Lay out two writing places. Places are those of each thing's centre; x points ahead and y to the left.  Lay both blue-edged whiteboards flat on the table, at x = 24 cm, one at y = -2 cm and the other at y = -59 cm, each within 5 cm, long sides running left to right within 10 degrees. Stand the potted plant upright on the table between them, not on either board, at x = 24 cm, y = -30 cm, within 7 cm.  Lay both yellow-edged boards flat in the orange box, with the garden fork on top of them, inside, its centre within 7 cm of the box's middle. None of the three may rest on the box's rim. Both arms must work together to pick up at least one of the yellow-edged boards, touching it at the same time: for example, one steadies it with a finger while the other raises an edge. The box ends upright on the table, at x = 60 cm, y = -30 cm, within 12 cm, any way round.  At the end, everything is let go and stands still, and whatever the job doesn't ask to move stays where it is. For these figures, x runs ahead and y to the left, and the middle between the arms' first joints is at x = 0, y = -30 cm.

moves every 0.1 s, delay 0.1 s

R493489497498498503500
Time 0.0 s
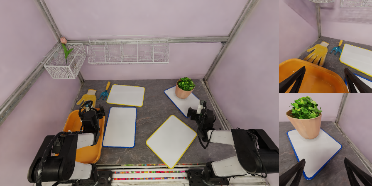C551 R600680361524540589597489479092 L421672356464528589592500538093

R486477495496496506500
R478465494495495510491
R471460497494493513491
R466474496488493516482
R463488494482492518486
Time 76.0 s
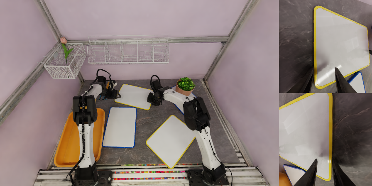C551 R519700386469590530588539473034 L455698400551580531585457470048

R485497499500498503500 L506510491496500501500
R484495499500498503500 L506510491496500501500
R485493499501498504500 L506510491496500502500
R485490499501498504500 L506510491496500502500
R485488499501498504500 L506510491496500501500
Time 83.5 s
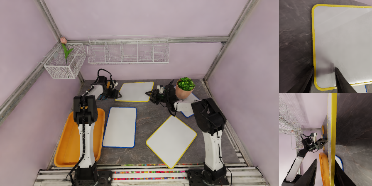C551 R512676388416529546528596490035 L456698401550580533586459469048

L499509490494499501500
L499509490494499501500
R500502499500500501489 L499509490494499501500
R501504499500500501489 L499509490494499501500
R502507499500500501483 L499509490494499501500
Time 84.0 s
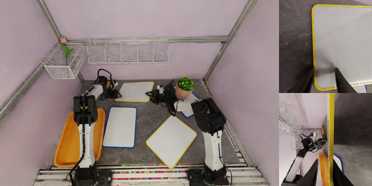C551 R512677387416530545528595490024 L456698401550580533586459469048

R502507499500500501488 L499509490494499501500
R502505499501500501481 L497502496494499501500
R501502499501499501487 L495495501494499501500
R500499500501499502495 L492486502494499500500
R500498499500500502495 L488478503496499500500
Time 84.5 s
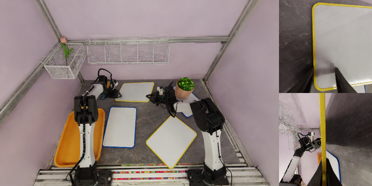C551 R512680387416531545530595490006 L456698401550582529586458471048

R499489499500500502495 L484467504
R499480499 L480457505
R500469500 L477446509504498499500
R501458502 L477436513508498499500
R502460503 L480440517511498498500
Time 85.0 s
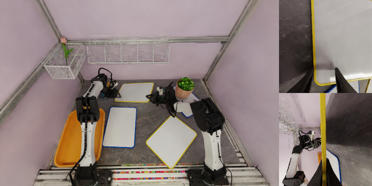C551 R512679386416532543530595488006 L454695397549585518586456475048

R501463504502501502495 L482449518513498498500
R500467504504501503495 L484462517512498498500
R500469504504501503495 L486466518512498498500
R499469504505501503495 L486465522514498498500
R500469504505501503495 L485463524515498498500
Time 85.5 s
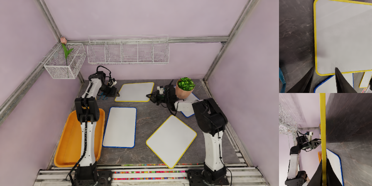C551 R512678386416534543530594486006 L453691396549586516586455476048

R499470504505501503495 L487465523515498498500
R499473505506501503495 L492473517512499499500
R498479505506500503495 L498481511508500499500
R499487504504500502495 L503483506506501500500
R499495502503500501495 L503484504504501500500
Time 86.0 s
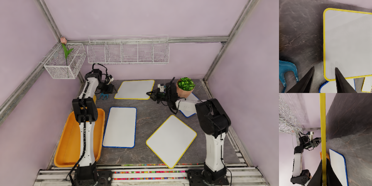C551 R512671386416531544528595488006 L449686401550583525586456474048

R499498501 L502485503504501500500
L502489502
L502496499
L501501498
L500505498
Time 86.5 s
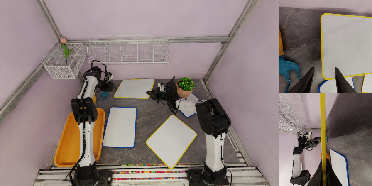C551 R512670387416529545528596490006 L449681403550582529586457471048

R500502500 L500507498
R500503499 L500506498
R500503499 L500506498
R500503500 L500504499
R501503500 L500504499
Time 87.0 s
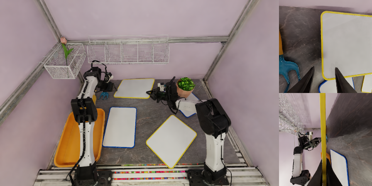C551 R512669387416529545527596490006 L449682402550582528586457472048

R501503500 L500502500
R500503499 L499502500
R500503499
R500503499
R503502496 L500498487497497503500
R506501493500502500495 L501495473495495506500
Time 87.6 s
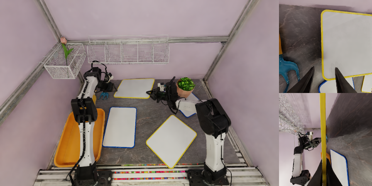C551 R512669387416529545527596490006 L449683401550582527586457472048

R513499487499504500495 L498490462494492509500
R518494482500507500495 L496479466498490512500
R521485482501509500495 L492477471500489513500
R522478484502510501495 L489483471499488514500
R522476487503511502495 L486490468496487514500
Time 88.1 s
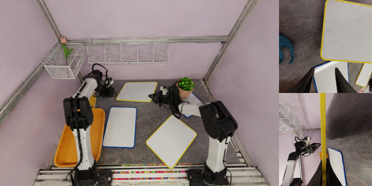C551 R517670379419532550529595487006 L450678384540589523591463482048

R523479487502512502495 L484494465494486514500
R524482488500513501495 L483494463494486515505
R524482489499514501495 L483493462494486515505
R525481490499514501495 L483493462493486515500
R525482489499515501495 L482494461493487515500
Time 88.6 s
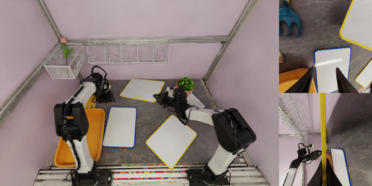C551 R525660374426528561526596487006 L448674368524595521597477496053

R526485488497515500495 L482498457491487515500
R526488488496516500495 L482500453490487515500
R527489489495516500495 L484501452489488515500
R528490489495516500495 L484501452489489516500
R529492490494516499495 L485502452489491516500
